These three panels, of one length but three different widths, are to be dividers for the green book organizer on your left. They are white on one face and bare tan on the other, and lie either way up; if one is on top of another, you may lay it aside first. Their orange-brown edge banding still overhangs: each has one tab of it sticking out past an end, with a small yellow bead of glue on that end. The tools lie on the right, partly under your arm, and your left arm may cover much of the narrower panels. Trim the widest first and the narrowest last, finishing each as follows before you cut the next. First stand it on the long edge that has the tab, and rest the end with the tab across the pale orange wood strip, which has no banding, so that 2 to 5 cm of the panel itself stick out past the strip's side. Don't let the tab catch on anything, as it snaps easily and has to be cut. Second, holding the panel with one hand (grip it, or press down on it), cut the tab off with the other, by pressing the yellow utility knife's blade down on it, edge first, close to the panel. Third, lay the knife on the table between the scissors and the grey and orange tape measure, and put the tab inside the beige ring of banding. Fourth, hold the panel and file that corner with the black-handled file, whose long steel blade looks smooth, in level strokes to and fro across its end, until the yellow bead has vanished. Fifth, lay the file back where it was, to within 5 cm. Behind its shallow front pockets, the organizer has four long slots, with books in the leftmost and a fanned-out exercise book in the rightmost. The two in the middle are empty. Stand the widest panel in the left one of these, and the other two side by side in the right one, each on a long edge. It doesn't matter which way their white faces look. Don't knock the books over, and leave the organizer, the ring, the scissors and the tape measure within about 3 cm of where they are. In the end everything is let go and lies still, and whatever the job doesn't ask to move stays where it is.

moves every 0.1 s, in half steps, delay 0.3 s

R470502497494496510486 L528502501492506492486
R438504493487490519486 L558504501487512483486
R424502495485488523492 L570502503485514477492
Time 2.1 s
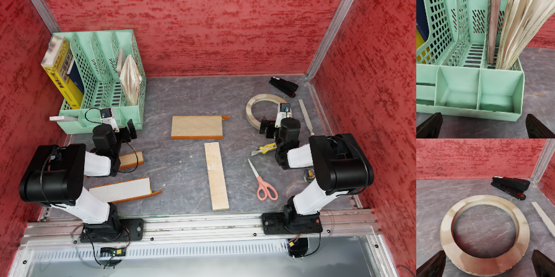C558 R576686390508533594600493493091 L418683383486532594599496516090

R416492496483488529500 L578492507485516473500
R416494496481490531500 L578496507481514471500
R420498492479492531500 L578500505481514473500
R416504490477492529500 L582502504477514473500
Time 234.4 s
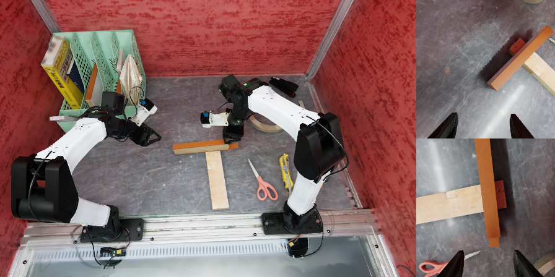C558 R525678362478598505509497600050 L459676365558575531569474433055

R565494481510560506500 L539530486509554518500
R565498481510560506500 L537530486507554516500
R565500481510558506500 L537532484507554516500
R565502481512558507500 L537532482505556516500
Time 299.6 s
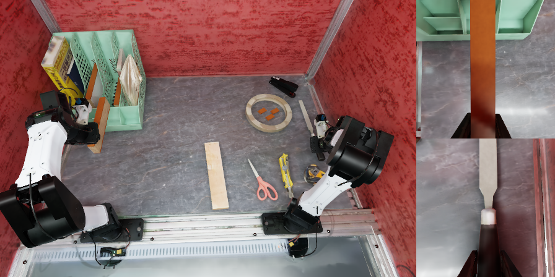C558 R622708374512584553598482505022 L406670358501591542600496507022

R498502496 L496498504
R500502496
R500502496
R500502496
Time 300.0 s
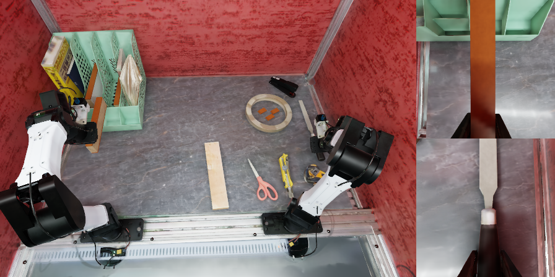C558 R622708373512584553598483505022 L404670358497591542600499509022

R500502496
R500502496
hold
hold
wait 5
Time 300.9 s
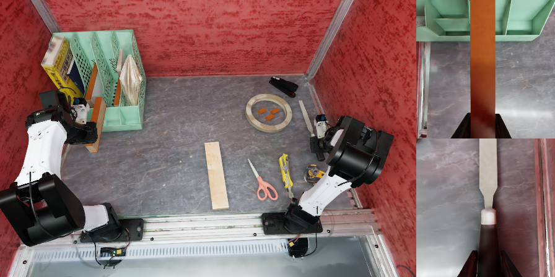C558 R622708373512584552598483505022 L404670359497591542600499510022

hold
R500500500500498500519
R500500500500498500519
R500500500500498500517
R496502500
R496502500
R496502500
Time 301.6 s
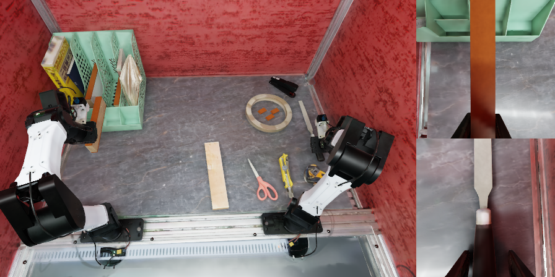C558 R623708373513584552598482504039 L404670359497591542600499510022

R492472500 L499500526
R488442499 L498502554
R484414501 L497502578
R495414516508500496500 L497502560
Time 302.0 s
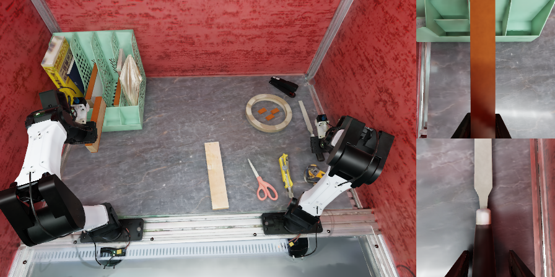C558 R623708373513585552598482505039 L404670359497591542600499510022

R487404529510500496500 L497500564
R473408527506502498500 L493498568
R461406524504504500500 L494500584
R453402524504508502500 L492504586
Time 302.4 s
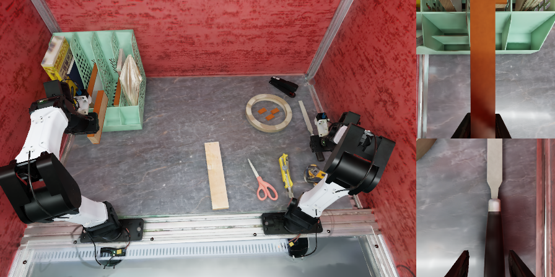C558 R619702370509588547599486507039 L403671369499591541600497509022

R449406522502510504500 L492504582502496504490
R443412520498512506500 L490502582502496506490
R463432516502512504500 L493500558502496506490
R463430514502512504500 L493502558
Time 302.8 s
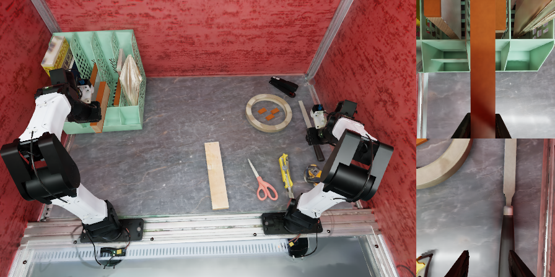C558 R611692371505590544599490510039 L402671382499591542600497509022

R457426514502512504500 L493504560
R445412522502512506500 L493506576
R459424524506510502500 L498510552
R485446517508512500500 L498514548494498502490
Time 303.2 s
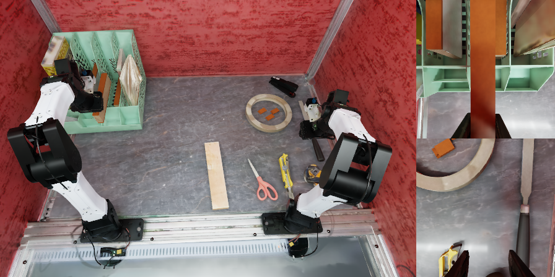C558 R602685371501593537599495509039 L401670393499590544600497509022

R503466512510512498500 L498512550492498502490
R509468516512510497500 L497510564494498502490
R511466525516506495500 L500514544494498504490
R511464528518506495500 L505516528490498502490
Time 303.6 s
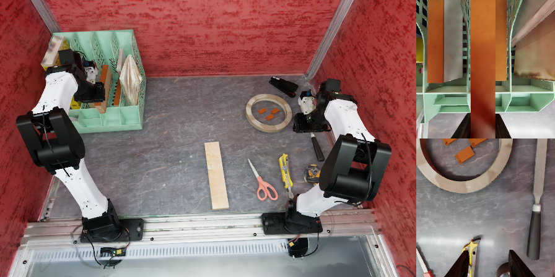C558 R594679372498595532600499508039 L400670405498589545600497509022

R509466528518504495500 L503516520490498502490
R509470526516502495500 L501512526492498504490
R505482518510502496500 L501516520492498504490
R504494510 L503516512490498504490
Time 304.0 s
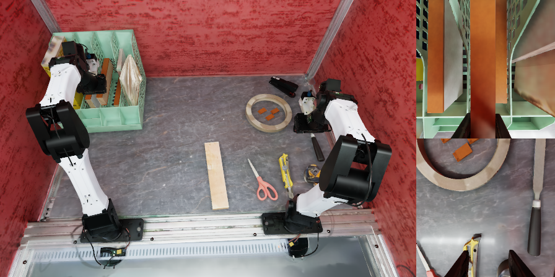C558 R595678372499595533600499505040 L399670415499589546600497509022

L504516508490498502490
L504516506490498502490
L504516506492498502490
L504518506492498504490
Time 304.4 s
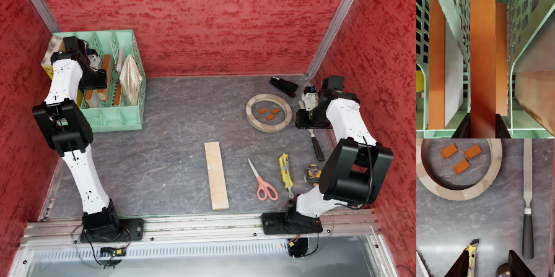C558 R596675374502592538600497504040 L398670420498589546600497509022

L504518504492498504490
L504516500492498504490
L504516496492498504490
L504514492492498504490
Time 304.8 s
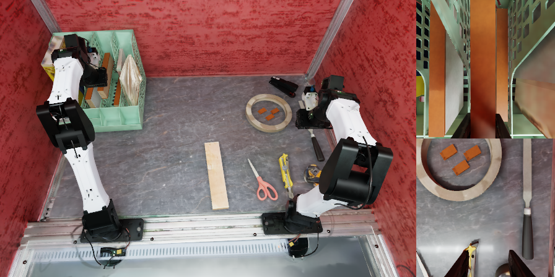C558 R596675375502592538600497504040 L398670423498589546600497509022

L504514492492498504490
L504514494492498502490
L504516494494498502490
L504514494494498502490
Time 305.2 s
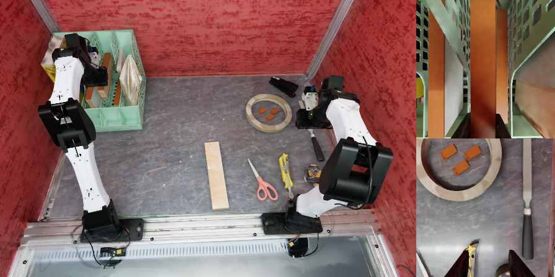C558 R596675375502592538600497504039 L398670423498589545600497509022

L502512494
L500512494
L498510496
L498510496
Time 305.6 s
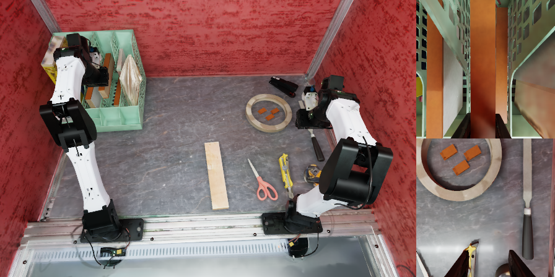C558 R596675375502592538600497504039 L398671423497590544600498510022

L500508496
L500506498
hold
hold
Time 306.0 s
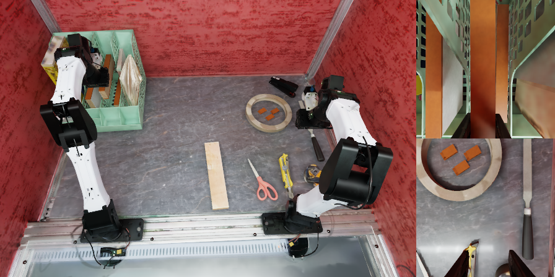C558 R596675375502592538600497504040 L399672423497590543599499510022

hold
L496502500498500500490
L496508500494500500490
L496514500492500500490
L496512500492502500490
L496524498
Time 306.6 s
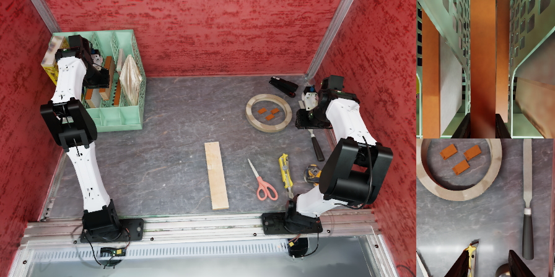C558 R596675375502592538600497504040 L399673423497591541599498510022

L496534498
L498550500
L498548504
L495514514512502505490
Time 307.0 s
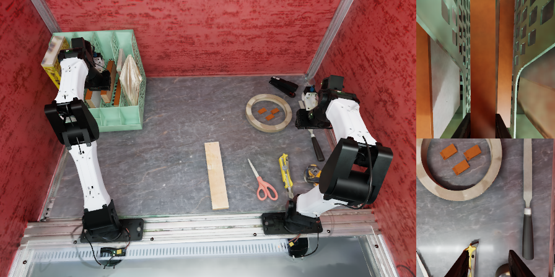C558 R596675375502592538600497504040 L398679423498593537599498510022

L495490524518502505490
L495480526520502505490
L497484518516502505490
L498482510512502503490
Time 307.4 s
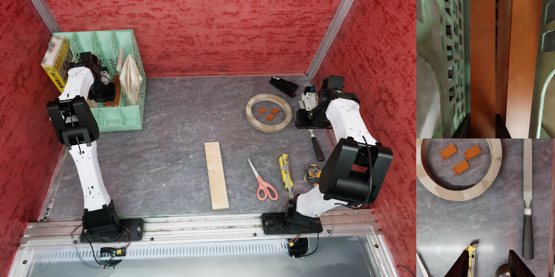C558 R596675375502592538600497504040 L399693420499595530599497510022

L500482504508502502490
L500484500506502502490
L502488498
L502492496
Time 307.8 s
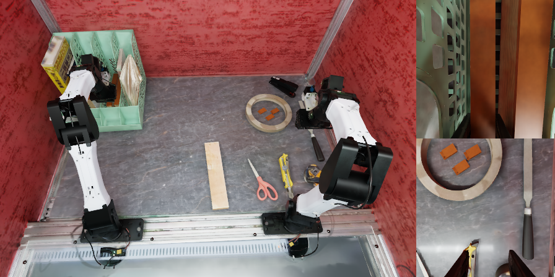C558 R596675374502592538600497504040 L398695423498594535599499510022

L502496494
L502494492
L502494492
L502494492
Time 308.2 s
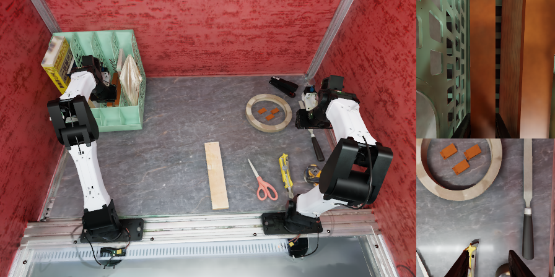C558 R596675374502592538600497504040 L398696424497593537599499510022

L502492492
L502492492
L502492492
L502492492
L502494492
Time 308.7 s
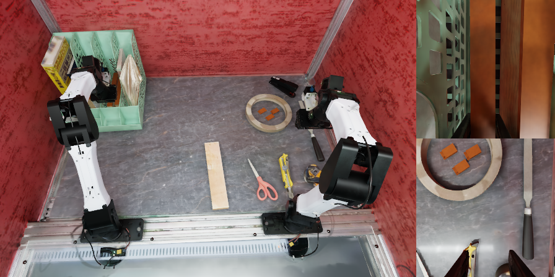C558 R596675374502592538600497504040 L398696424497593537599499510022

L502494492
L502494492
L502494492
L502494492
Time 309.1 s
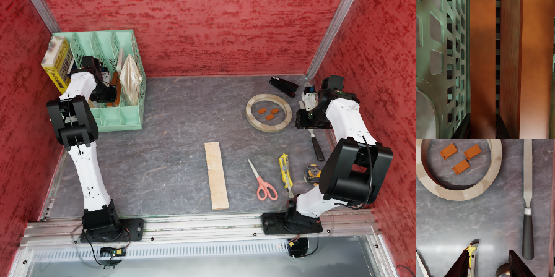C558 R596675374502592538600497504040 L398696424497592538599499510022

L500494494
L500494498
L500494500
L500496502
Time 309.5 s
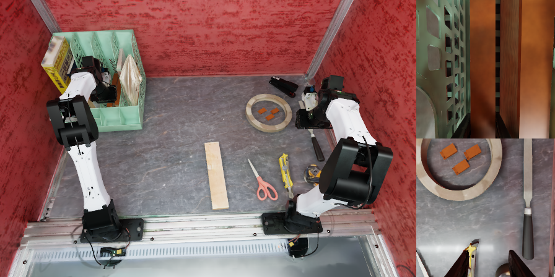C558 R596675374502592538600497504040 L398696423497593537600499509022

L500496502
L500496504
L500496504
L498496504
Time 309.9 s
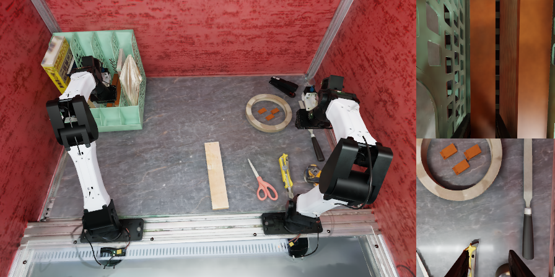C558 R596675374502592538600497504040 L398696422497593536600499509022

L498496504
L500496504
L500496504
L500496504
L498496504502500500514
L500498504502500500506
L500496504502500500505
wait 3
L500480502
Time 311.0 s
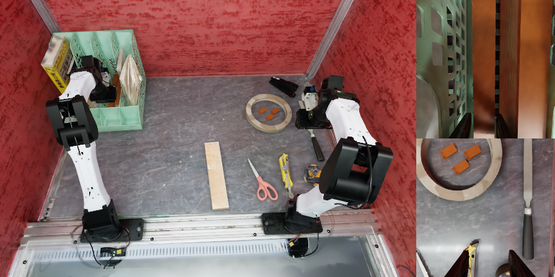C558 R596675374502592538600497504040 L398695422497593537600500510025

L500458502
L500438502
L502430498
L503422484
L505416474492500498500
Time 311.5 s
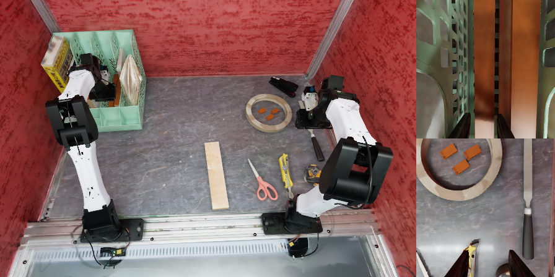C558 R596675374502592538600497504040 L398691423496592538600500510027

L509440442490500496500
L510474414488500495500
L510512402482500495500
L504512412490500498500
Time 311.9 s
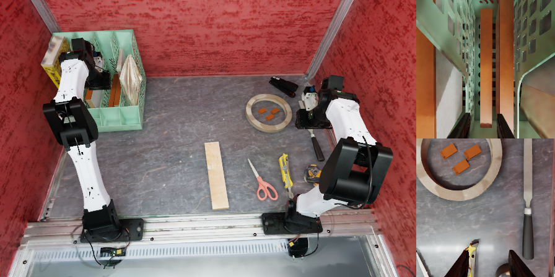C558 R596675374502592538600497504040 L398674425495590543600500510027

L499508428
L499512428
L498506454
L495504468
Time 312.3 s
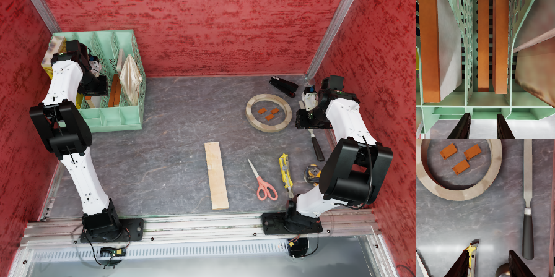C558 R596675374502592538600497504040 L400672409497593536599499510027

L497510472
L497518466
L497514468
L497512476
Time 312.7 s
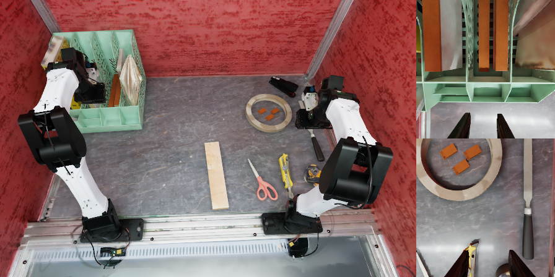C558 R596675374502592538600497504040 L401671400497593537599499510027

L497512480
L497514482
L497516482
L497516480
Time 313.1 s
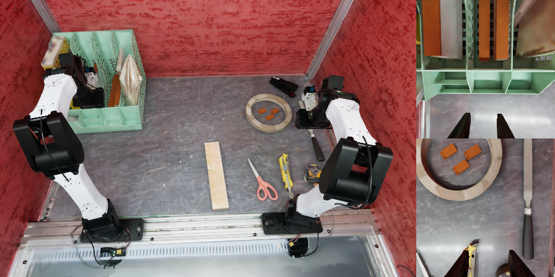C558 R596675374502592538600497504040 L401671394497593538600499510027

L499516482
L499514488
L496514494
L496516496
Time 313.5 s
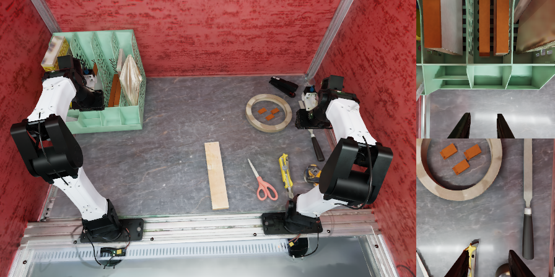C558 R596675374502592538600497504040 L401671392497593538600499510027

L496518496
L496518496
L496518496
L498514496
L498510500
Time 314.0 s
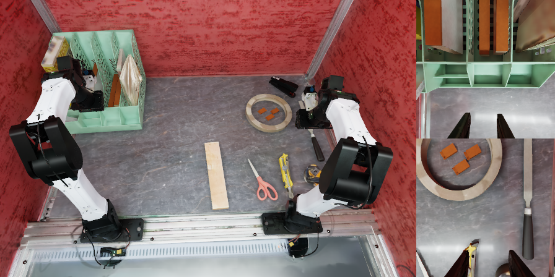C558 R596675374502592538600497504040 L401671391497592538600499510027

L500508500
L500506500
L500506500
L500504500
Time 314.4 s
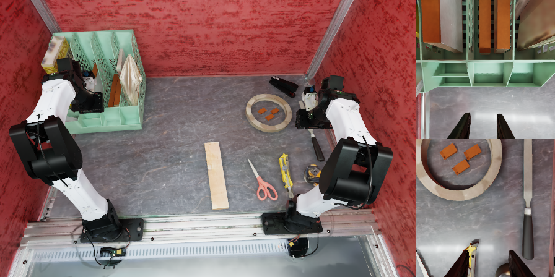C558 R596675374502592538600497504040 L401672390497593538600499510027

L500504500
L500504500
L500504500
L500504500
L500504500
hold
hold
L500504500
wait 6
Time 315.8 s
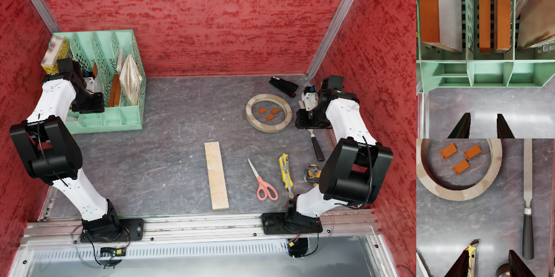C558 R596675374502592538600497504040 L401672390497593537600499509027

hold
hold
hold
hold
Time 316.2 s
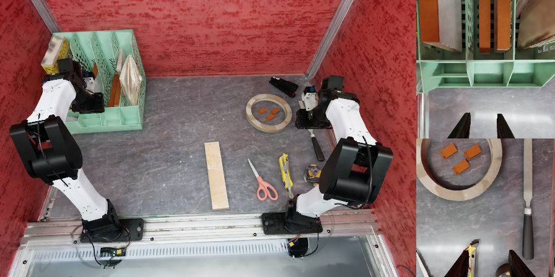C558 R596675374502592538600497504040 L401673390497593537600499509027

hold
